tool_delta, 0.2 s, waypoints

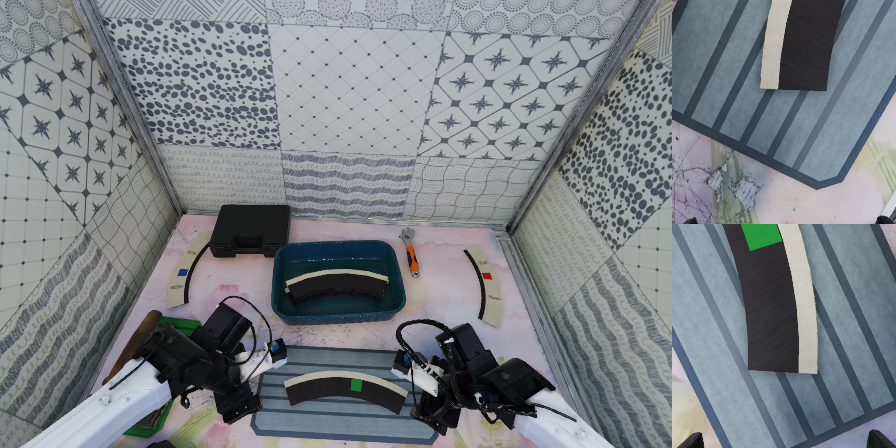R 194 729 210, -35 92 17, 46 1 89, 79. L -157 712 219, 30 95 10, 44 -5 -90, 78. Camera 820, 2 72 69, 100 -2 0

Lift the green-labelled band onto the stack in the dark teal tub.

R500500500500500500500 L521497508502507505501
